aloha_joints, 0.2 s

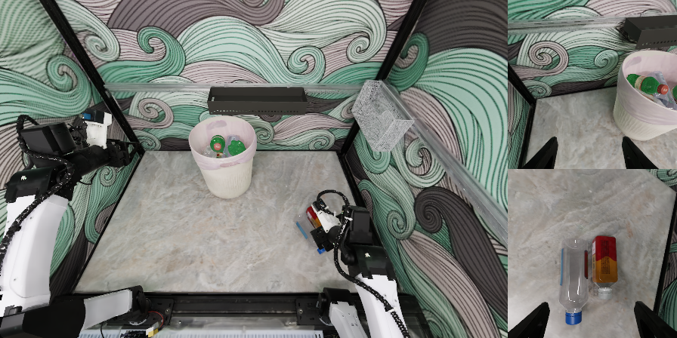R joints -4 43 41 -48 -6 -33, 227 -302 166, 66 6 -75, 40 -87 29, 80. L joints 14 75 90 -41 22 10, 383 323 395, 90 -19 -40, -20 -98 1, 64. Camera -59 -63 801, 65 0 -76, 0 -100 0
[0.236, 1.306, 1.576, -0.716, 0.384, 0.167, 0.68, -0.074, 0.745, 0.717, -0.844, -0.111, -0.570, 0.85]

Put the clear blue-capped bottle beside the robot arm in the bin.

[0.236, 1.306, 1.576, -0.716, 0.384, 0.167, 0.69, -0.124, 0.682, 0.652, -0.897, -0.144, -0.631, 0.84]
